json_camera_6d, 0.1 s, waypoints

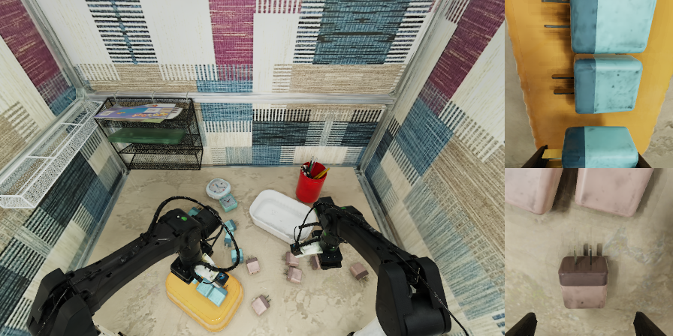R 237 301 793, 1 69 72, -8 -72 69, 74. L -171 307 703, -5 71 70, -52 58 -63, 60. Camera 840, 1 -69 -73
{"right": {"position": [0.237, 0.301, 0.793], "rotation": [-0.997, 0.064, -0.049, -0.080, -0.716, 0.693], "gripper": 0.074}, "left": {"position": [-0.171, 0.307, 0.703], "rotation": [0.851, 0.396, -0.345, -0.523, 0.578, -0.627], "gripper": 0.060}}

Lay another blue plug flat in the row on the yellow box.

{"right": {"position": [0.237, 0.301, 0.789], "rotation": [-0.997, 0.057, -0.052, -0.077, -0.719, 0.690], "gripper": 0.075}, "left": {"position": [-0.173, 0.304, 0.695], "rotation": [0.836, 0.407, -0.368, -0.548, 0.591, -0.592], "gripper": 0.020}}
